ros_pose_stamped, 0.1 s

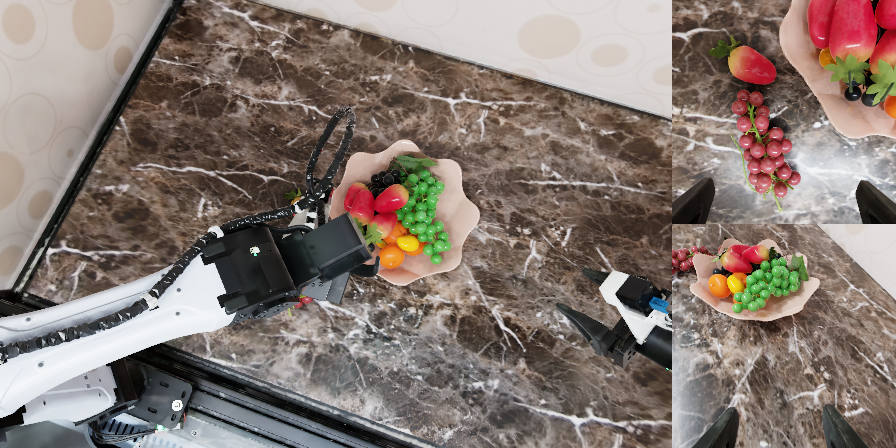R 340 -280 151, 39 75 -53, 92 -37 14, 58. L 268 97 123, 34 2 -94, 1 -100 -1, 93. Camera 156 14 748, 27 9 -96, 33 -94 0
right_pose: {position: {x: 0.3398, y: -0.2804, z: 0.1513}, orientation: {x: -0.708, y: -0.515, z: -0.432, w: 0.217}}
right_gripper: {position: 0.0576}
left_pose: {position: {x: 0.2675, y: 0.0970, z: 0.1228}, orientation: {x: -0.985, y: -0.003, z: -0.173, w: 0.008}}
left_gripper: {position: 0.0933}

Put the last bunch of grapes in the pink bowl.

right_pose: {position: {x: 0.3398, y: -0.2803, z: 0.1512}, orientation: {x: -0.707, y: -0.515, z: -0.432, w: 0.217}}
right_gripper: {position: 0.0573}
left_pose: {position: {x: 0.2557, y: 0.1114, z: 0.1315}, orientation: {x: -0.982, y: -0.050, z: -0.182, w: 0.013}}
left_gripper: {position: 0.0938}
